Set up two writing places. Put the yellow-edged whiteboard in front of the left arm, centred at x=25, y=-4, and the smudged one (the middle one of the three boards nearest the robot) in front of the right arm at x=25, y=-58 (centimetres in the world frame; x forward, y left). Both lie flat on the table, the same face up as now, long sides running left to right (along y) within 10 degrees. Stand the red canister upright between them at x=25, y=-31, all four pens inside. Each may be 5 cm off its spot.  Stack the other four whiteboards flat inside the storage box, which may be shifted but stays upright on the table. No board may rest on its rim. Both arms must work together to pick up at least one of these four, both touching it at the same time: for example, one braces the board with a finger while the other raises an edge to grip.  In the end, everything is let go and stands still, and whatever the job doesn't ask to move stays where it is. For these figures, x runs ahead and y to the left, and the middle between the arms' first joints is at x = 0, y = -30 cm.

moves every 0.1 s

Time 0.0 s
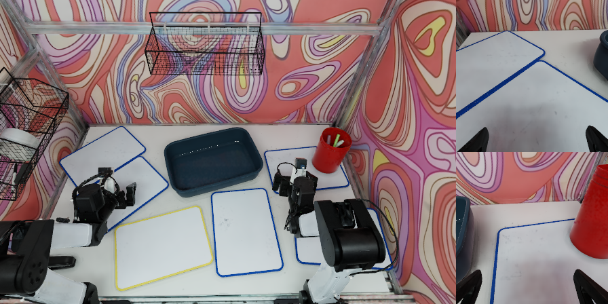C551 R558696386508530595600501492097 L406700375501543590600500499098

R497491503496499501500 L505496502497498499500
R494483507492498501500 L510491505494496499500
R487472513487496502493 L521484511491493498491
R480468516484495503493 L528475517490491498491
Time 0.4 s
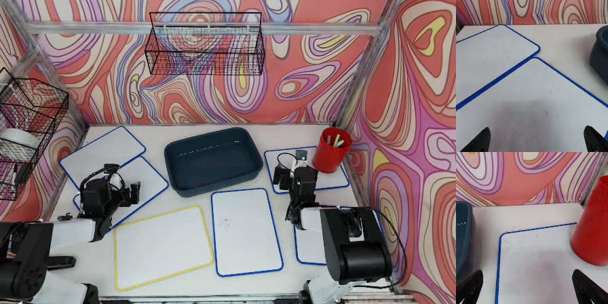C551 R558691389507534594600501492095 L410700376500549587600500500094

R478482511481495503500 L524480515489489498495
R474493499475494504483 L522489511486487498484
R474497490471495504483 L522497508484486499484
R477494487475495504491 L518502506485487500491
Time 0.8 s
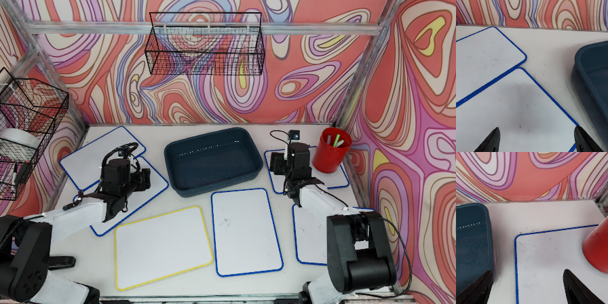C551 R549681395500551586600503498075 L423692383496557582600497507074

R478485478477496504482 L519504506486488500483
R480485468477496504482 L516505505486488500484
R480482464477496503491 L518502508487488500492
R483478459479496503490 L521500508487488500488
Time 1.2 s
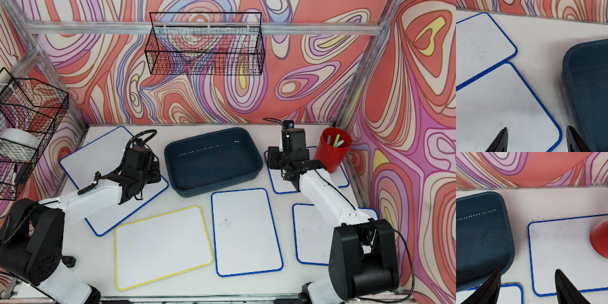C551 R543674389494566575600506502056 L432692387491567574599497515055

R487481456480496503491 L520502507488489500488
R490486455482497503495 L516503505488489500494
R491489460484497503500 L511505502489490501500
R493492469488498502500 L505504499491492501500
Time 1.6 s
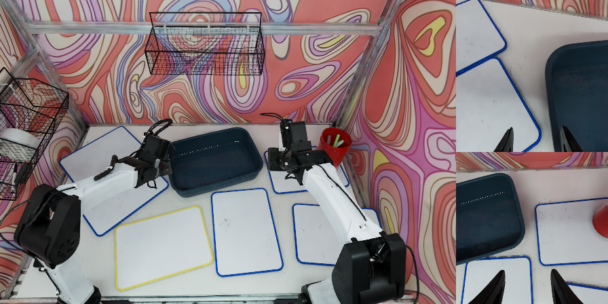C551 R540669379491577563600509504049 L440692391487574566598497522046

R494493474489498502500 L504504499492493501500
R495494477491498502500 L503505499493493502500
R495492479493498503500 L504504501494494502500
R495492481494498503500 L503504500495495502500
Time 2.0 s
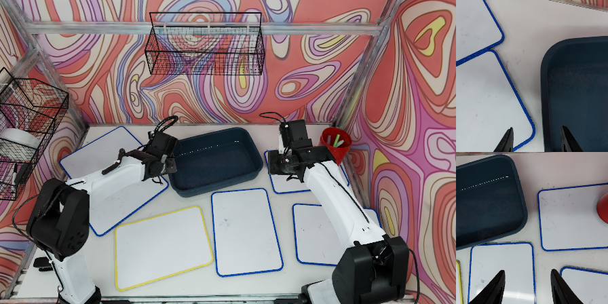C551 R539669373489582555599510505049 L443693391485578560597498526046

R496491483495499502500 L502503500495495502500
R496489485496499502500 L501502501496495502500
R496489486496499502500 L502501502496496501500
R496490486497498502500 L502502501497496502500
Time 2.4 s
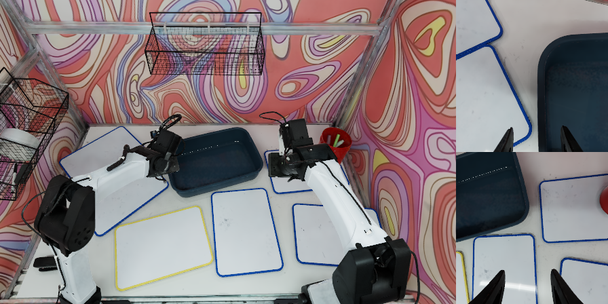C551 R539668370488585551599511505049 L444694392484581557596499528046

R496490489498499502500 L501501500498497502500
R496491492 L500500499498497502500
R496491495 L499499499499498502500
R496491496 L498498501
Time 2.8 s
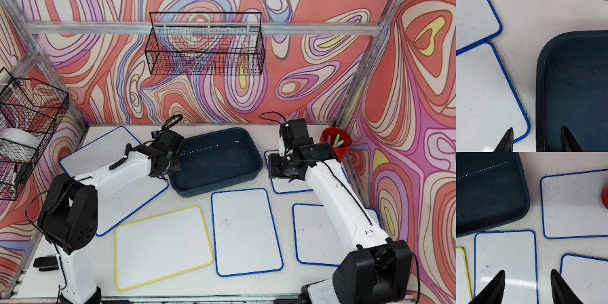C551 R538668368487586549599512505049 L445695392483582555595499530046

R497491497 L498498501
R497491497 L498498501
R497492498 L498498501
R498494498
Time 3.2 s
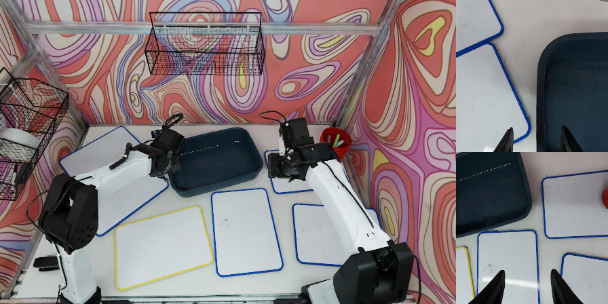C551 R538666367486586550599513506049 L444694392482582555595500531046

R499497499
hold
hold
hold
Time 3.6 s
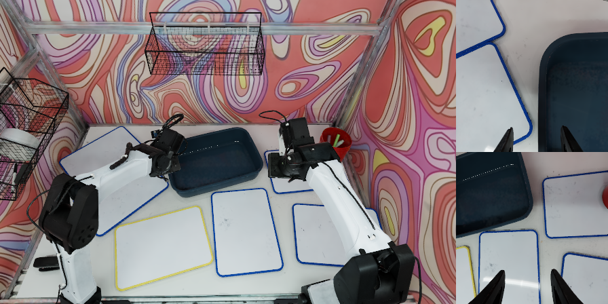C551 R537666367486586550599513506049 L444694392481581555595501531046

hold
L502507499500499500500
L504513497
L504525496500498500492
L502535496500498500492
L499536497500498500483
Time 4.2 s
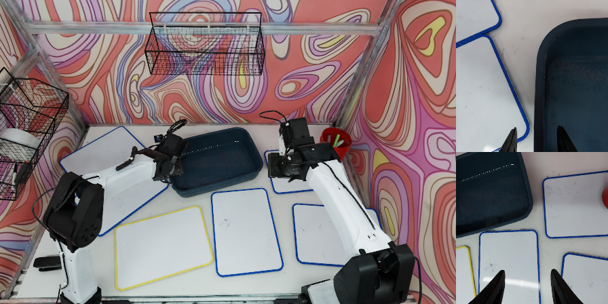C551 R537666367486586550599513506049 L445701391480582554595502532036

L498529499500499499487
L499514502502499499478
L500505502503499498484
L499503501502500499492
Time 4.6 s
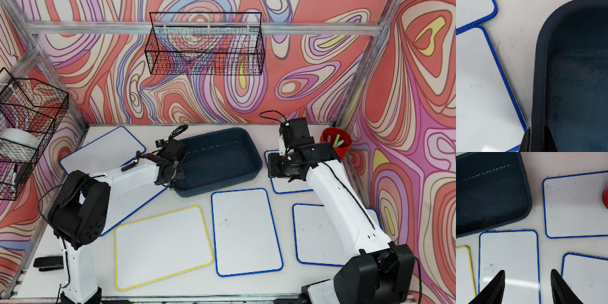C551 R537666367486586550599513506049 L446705391480582554594502533011

L498504499
L498504498
L498504498
L498503498500500500489
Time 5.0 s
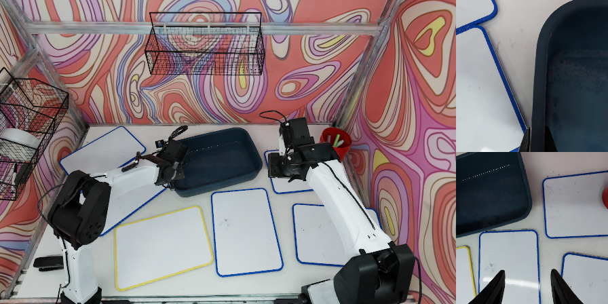C551 R537666367486586550599513506049 L446706391480581555594500533011

L499501498499500500489
L501498497499495501491
L502495496498490502491
L507494497497484503492
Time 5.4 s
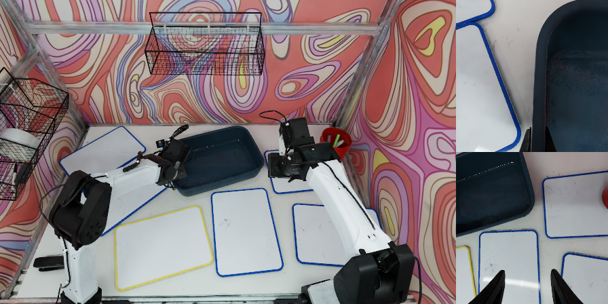C551 R537666367486586550599513506049 L448704392480581555593497537009

L509495500498478503492
L510500500498475503492
L509503497497472504492
L505506496497474504492
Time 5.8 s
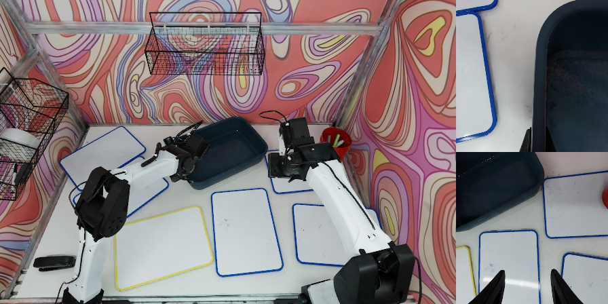C551 R537666367486586550599513506049 L456704394472581551585496552009

L501509494497476505492
L494508490496482505492
L489506489496488506492
L486504491495493507514
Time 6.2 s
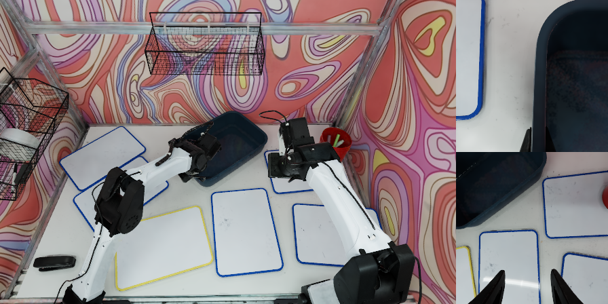C551 R537666367486586550599513506049 L462705395466581547575494565009

L487504493495497507500
L492503498496500506516
L498500503498503504506
L501489505499503503513
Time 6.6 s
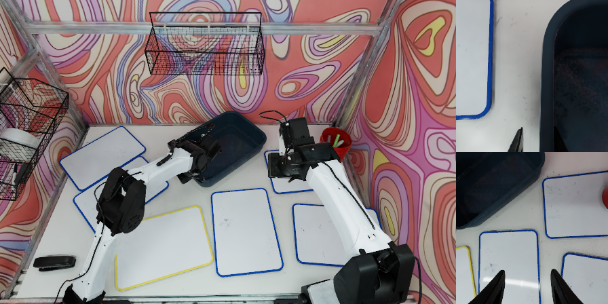C551 R537666367486586550599513506049 L460706394462581544575499566026

L501480506499504502510
L500467504499502502508
L498460501
L497468499
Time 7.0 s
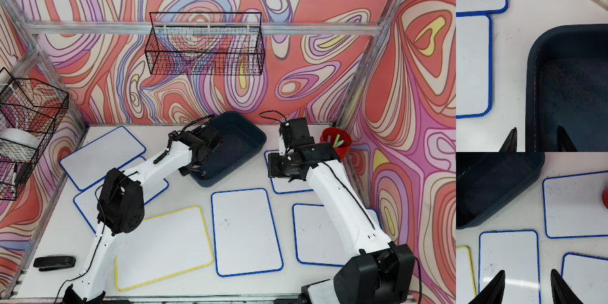C551 R537666367486586550599513506049 L462695396464581547577497564039

L494483496497500503500
L493499493495500504500
L493503495496500504500
L495502497497500503500
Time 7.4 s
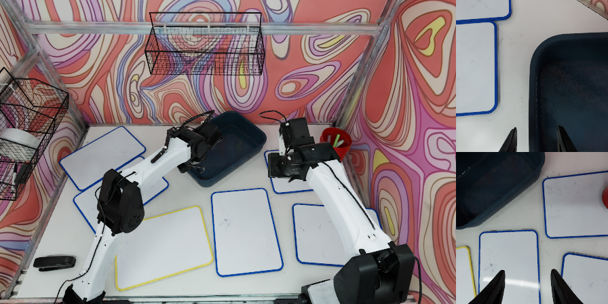C551 R537666367486586550599513506049 L461693395463581546577499564039

L496502499498500502500
L497502499
L497502499
L497501500
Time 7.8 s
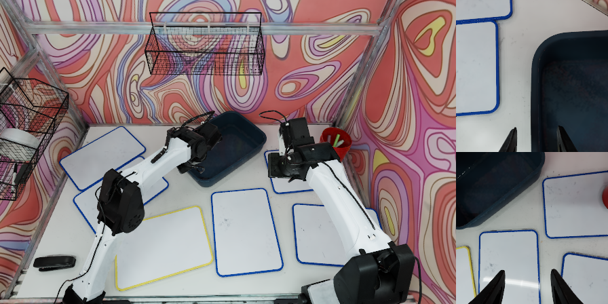C551 R537666367486586550599513506049 L461693395462581545577501564039

L498500500
L499499501
L499498501
L499498502
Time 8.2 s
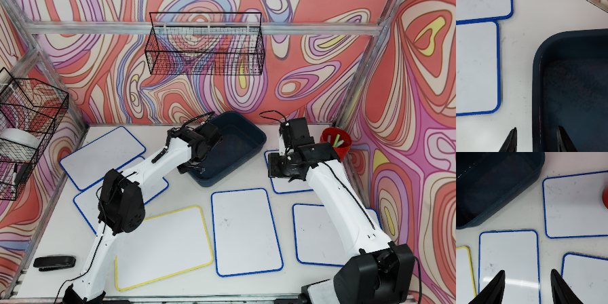C551 R537666367486586550599513506049 L461693395462581544577502564039

L499499501
hold
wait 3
R488501503 L491499496
R477502506 L483498491500499498500
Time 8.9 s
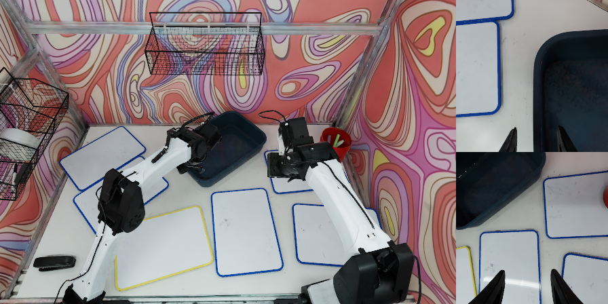C551 R536666368485586549599513506049 L459696394460581543577504564039

R464504509 L473495486501499497500
R460506511 L472481487505499493500
R460506512 L472474488506500492500
R472504510501504500500 L483476493506500491500
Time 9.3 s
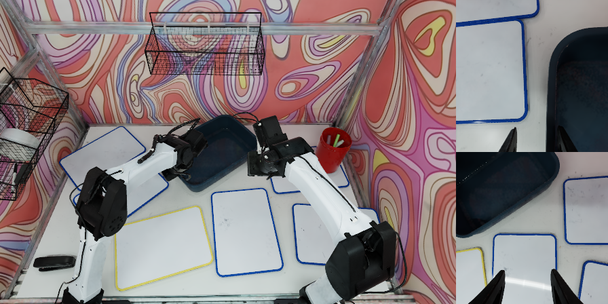C551 R521668371483586548599514510049 L447696389459581541575505566039

R473504510502504500500 L484483493505501492500
R471505511502503500500 L484489489504501492500
R463506512 L479492484503502492500
R470506510502501500500 L485488490504501492500
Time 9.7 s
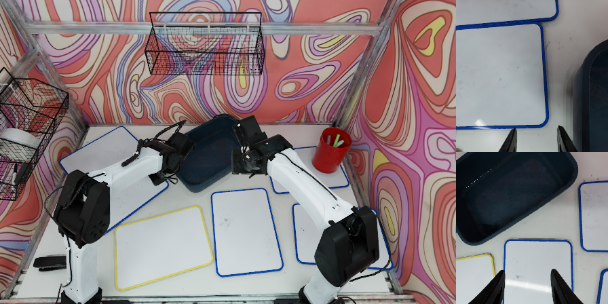C551 R510671374483586548598514511049 L438696384459582540574504567039

R471507510503500501504 L486486492506502491507
R470506511504499501500 L485488492506502491507
R462507513505497502500 L479492486504502492500
R468506511504497501500 L485489491504502492500
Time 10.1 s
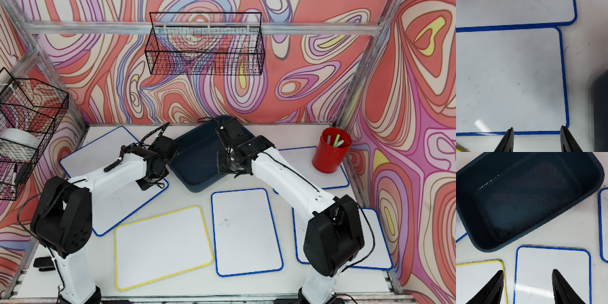C551 R499674377480584549598515515052 L429696380461583541574501568046

R468507511504496501500 L486489492505502492500
R467506512505496502500 L486491491505502492500
R460508513506495502500 L480494486504502492500
R467508510505495502500 L485492491504502493500
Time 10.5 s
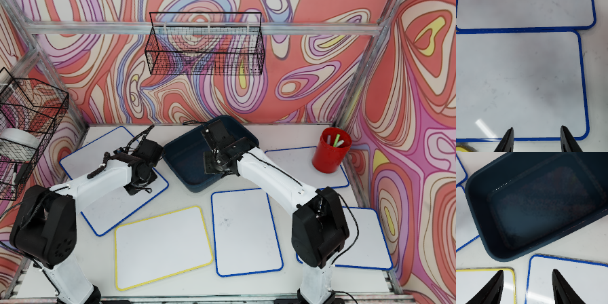C551 R488677380475582551596516521052 L421696375463583541573499569046

R467508511505495502507 L486492492505503493507
R466508512505495502507 L486493491505503493507
R458508513506493502500 L480496487504503493500
R465508509505494501500 L485494491505503493500
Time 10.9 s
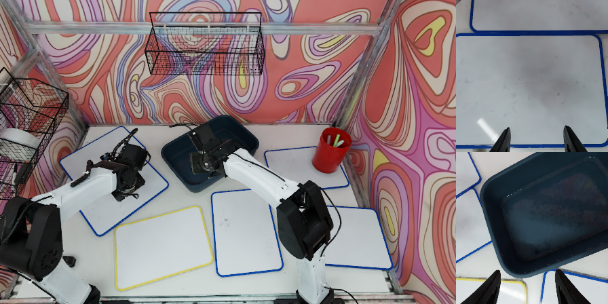C551 R477680383470580552595518527058 L412697371464584540572498570052

R465510509504493501500 L486494493506503493500
R465511510505493502500 L486495492506504493500
R459512513506492502500 L481497489505503493500
R465512507504492501500 L486495493505503493500
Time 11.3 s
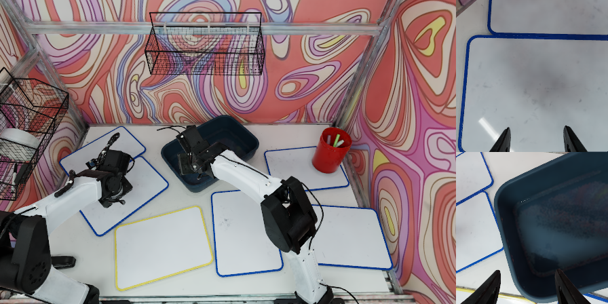C551 R467684387466577553593518533058 L403698366465585540571496571052

R464513507504491501506 L487496495506504493506
R463513507505491502506 L487497494506505493506
R458515510505490503500 L481499490506504494500
R465514506504491502500 L488496494506504494500
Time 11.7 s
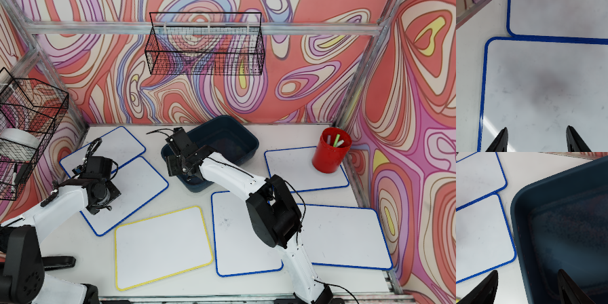C551 R457688390461575554590519539063 L395699362467586540570494572058

R464516506504490502500 L488497496506505494500
R463517506505490502500 L487499496507505494500
R458519509506489503500 L481502492507504494500
R466518505505490502500 L488499496507505495500
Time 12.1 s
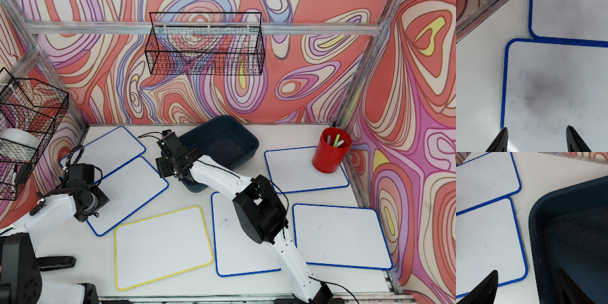C551 R445694393454571553586519548063 L386702356469587539568492573058

R468523503505489502500 L489500499508506495500
R470523503506488502500 L490501500508506495500
R469521505507488503500 L488503498508505495500
R472520504506488503500 L491501501508505496500
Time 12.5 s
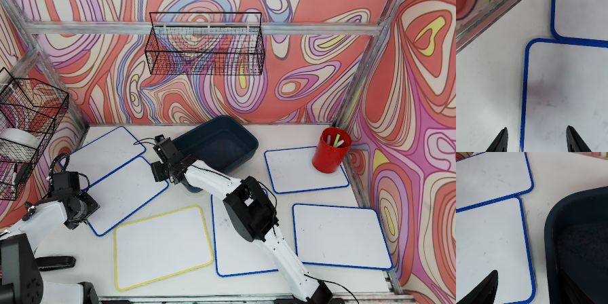C551 R438702396449568552581518556063 L379706352471588538567490573058

R477515500504490503500 L497497506509506497500
R480513498504490503500 L500497508509506497500
R483512497504491503500 L501498508508505497500
R485515496503491502500 L501500507508504497500
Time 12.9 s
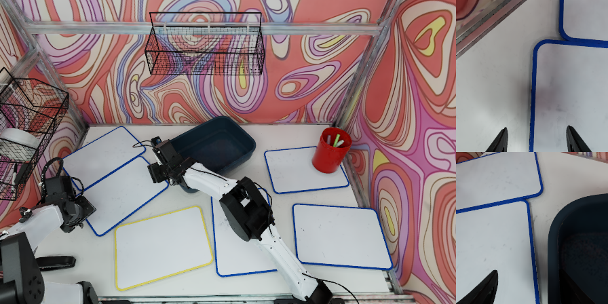C551 R434704397443564551577518562063 L377708351473588540568488572058

R487518495502492501500 L502500507508504497500
R490522494501492500500 L503501507507504497500
R491525494500492500500 L502501507507504497500
R492528493500492499500 L502501508506503497500
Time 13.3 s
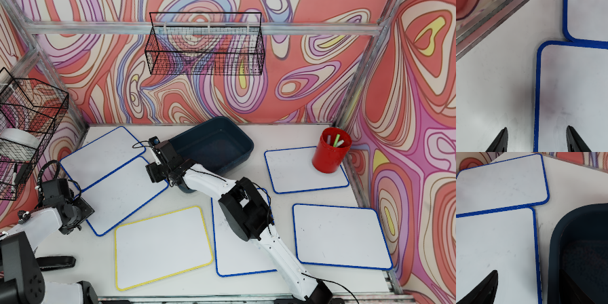C551 R431703398439560552573518566063 L375709351474587541568486572058

R493531492499493498500 L502503506506503497500
R496532492498494497500 L504501507506503497500
R499533491496495496500 L505499507506503498500
R500534491495496496500 L506497509506503498500
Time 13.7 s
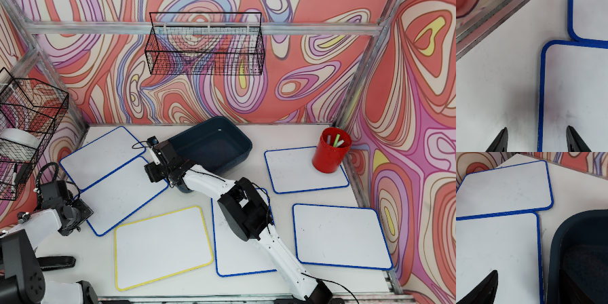C551 R429702398437557552571517568063 L374710350474587542568486572058

R501534490495496496500 L506497508505503498500
R501534490495496495500 L507497507505503498500
R501535490495496495500 L507497507505503498500
R502534490494497495500 L506497506504503498500
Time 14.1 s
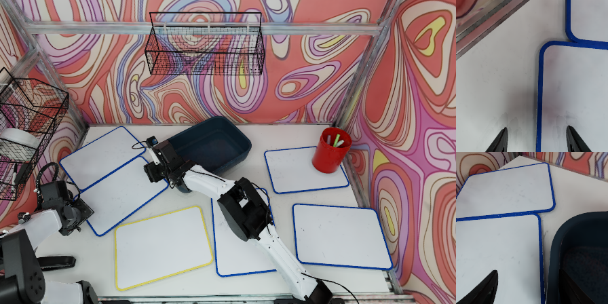C551 R429702399435556552570517569063 L375711351475587543568484571058

R504534490494498495500 L504497505504502498500
R505534490494498494500 L503496504503502499500
R505534490493498494500 L502497503
R505535490493499494500 L500497501
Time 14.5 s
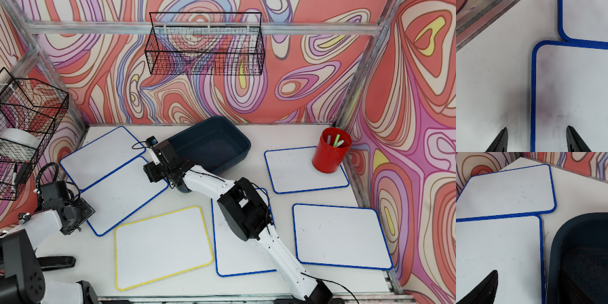C551 R428702399435555552570517570064 L376710352477586546569482570058

R506535490493499494500 L500497500
R506535490493499494500 L499498500
R506535490493499494500
R505535490493499494500
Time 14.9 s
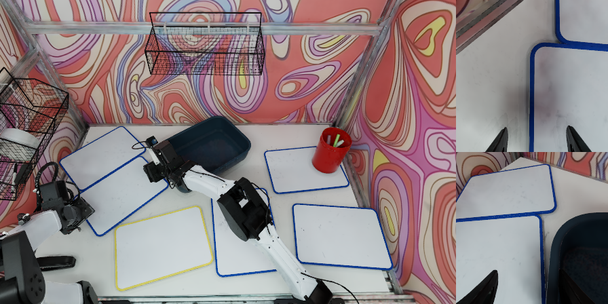C551 R428702399435555552570517570064 L376710352477585547570481569058

R506535490493499494500
R506540489493499493500 L500502499
R507544488492498492500 L499505500
R508554486491498491500 L499510501
R510563483489498490500 L498514502
R512572481488498489500 L498518502
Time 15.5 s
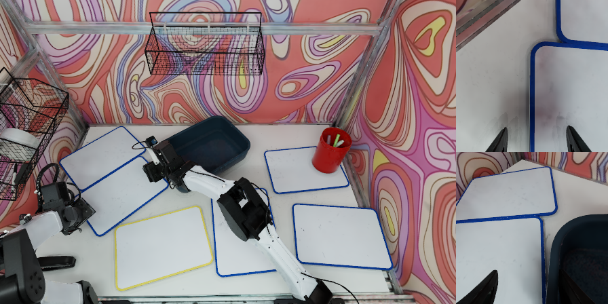C551 R427701399433554552569517571064 L376712352477585547570481569058

R514571480487499488500 L498516502
R516571478486499487500 L497511503
R518571478486499486500 L497506503
R519570477485499485500 L497506503
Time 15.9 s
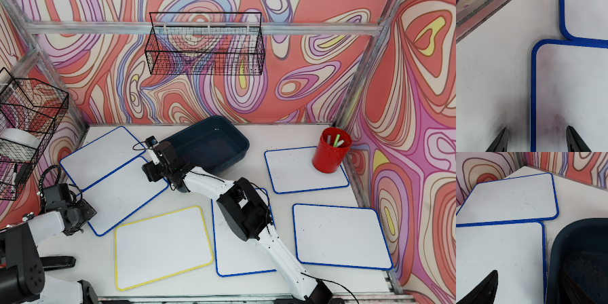C551 R427701399431550553568517571064 L375714353477585547570481569058

R521569476485499484500 L498508501
R522569475484499484500 L498510501
R522568475484500484500 L498510501
R523569474483500483500 L498512500
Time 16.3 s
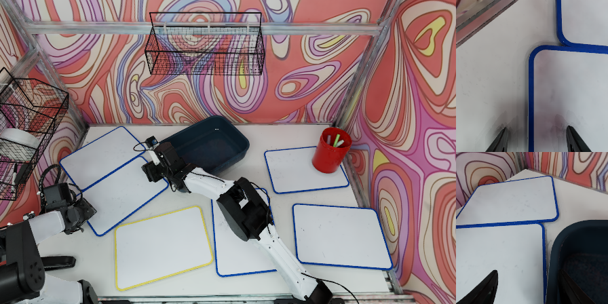C551 R427700399431548553567517572064 L375714355476584549570480569058

R523569474483500483500 L499512498497499499500
R524569474482500482500 L500513497496499498500
R524569474482500482500 L500515495495499498500
R524569474482500482500 L501515495495499498500
